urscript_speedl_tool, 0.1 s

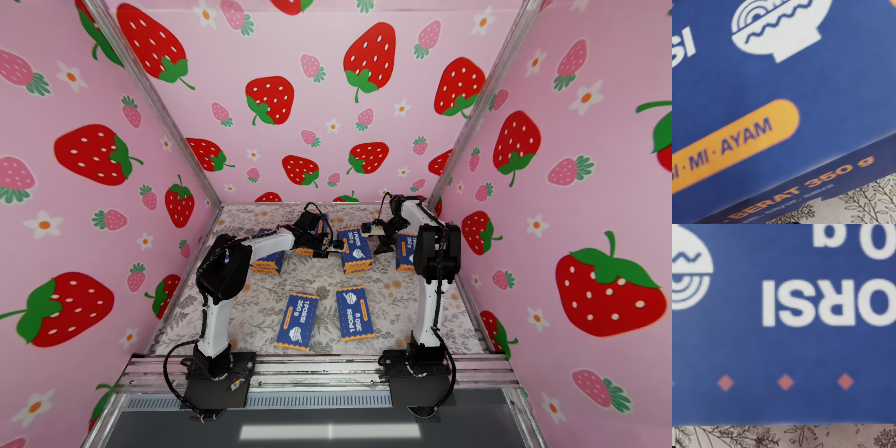R 159 714 485, -51 86 -7, -14 0 99, 90. L -1 723 452, 73 68 9, -20 33 -92, 0. Camera 800, 0 77 64, 100 0 0

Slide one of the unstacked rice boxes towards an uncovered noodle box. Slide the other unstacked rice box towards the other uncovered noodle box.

speedl(in_tool([0.021, 0.011, -0.046, -0.03, 0.01, -0.02]), a=5) # right
rq_move(14) # right
speedl(in_tool([0.026, -0.022, -0.027, 0.04, 0.02, 0.02]), a=5) # left
rq_move(255) # left
